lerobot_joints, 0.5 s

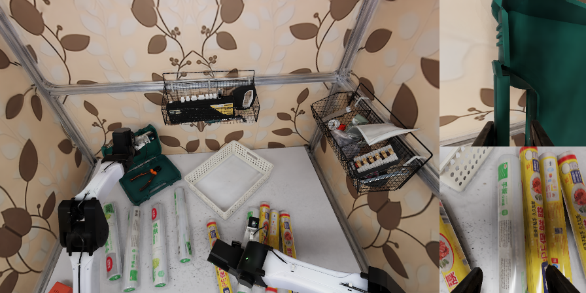R joints 59 76 52 -59 34 75, 200 -152 119, 54 -19 -82, -31 -95 1, 65. L joints -7 136 120 -10 -17 73, 676 307 199, 89 23 -39, -34 -24 -91, 36. Camera -55 -57 869, 70 -3 -72, -7 -100 -2
{"right_j1.pos": 59.5, "right_j2.pos": 75.6, "right_j3.pos": 51.7, "right_j4.pos": -58.5, "right_j5.pos": 34.5, "right_j6.pos": 74.6, "right_grip.pos": 71, "left_j1.pos": -6.6, "left_j2.pos": 135.7, "left_j3.pos": 120.2, "left_j4.pos": -10.1, "left_j5.pos": -16.8, "left_j6.pos": 72.7, "left_grip.pos": 39}

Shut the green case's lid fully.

{"right_j1.pos": 59.5, "right_j2.pos": 75.6, "right_j3.pos": 51.7, "right_j4.pos": -58.5, "right_j5.pos": 34.5, "right_j6.pos": 74.6, "right_grip.pos": 72, "left_j1.pos": -13.8, "left_j2.pos": 122.5, "left_j3.pos": 95.5, "left_j4.pos": -8.6, "left_j5.pos": -19.0, "left_j6.pos": 63.1, "left_grip.pos": 25}
